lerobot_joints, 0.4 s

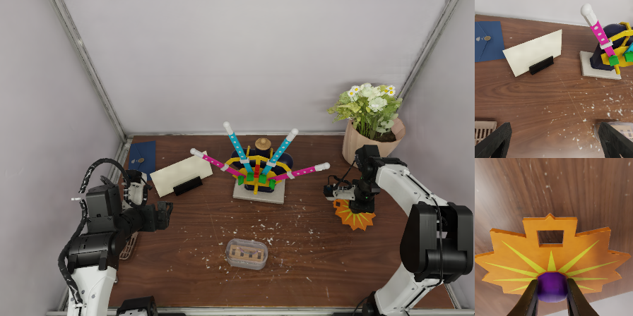R joints -3 99 73 -54 7 -78, 337 -336 79, 10 -9 -99, 96 -26 12, 29. L joints 7 45 53 -50 19 1, 247 280 244, 73 -24 -64, -14 -97 20, 91. Camera -126 46 885, 65 1 -76, 0 -100 -2
{"right_j1.pos": -2.6, "right_j2.pos": 98.7, "right_j3.pos": 72.8, "right_j4.pos": -54.2, "right_j5.pos": 6.5, "right_j6.pos": -78.3, "right_grip.pos": 32, "left_j1.pos": 7.0, "left_j2.pos": 44.6, "left_j3.pos": 53.4, "left_j4.pos": -50.3, "left_j5.pos": 19.2, "left_j6.pos": 0.7, "left_grip.pos": 99}

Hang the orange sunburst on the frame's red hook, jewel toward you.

{"right_j1.pos": 26.7, "right_j2.pos": 73.7, "right_j3.pos": 50.1, "right_j4.pos": -37.7, "right_j5.pos": 17.9, "right_j6.pos": -21.8, "right_grip.pos": 0, "left_j1.pos": 11.2, "left_j2.pos": 37.4, "left_j3.pos": 50.1, "left_j4.pos": -43.1, "left_j5.pos": 9.5, "left_j6.pos": 5.1, "left_grip.pos": 99}
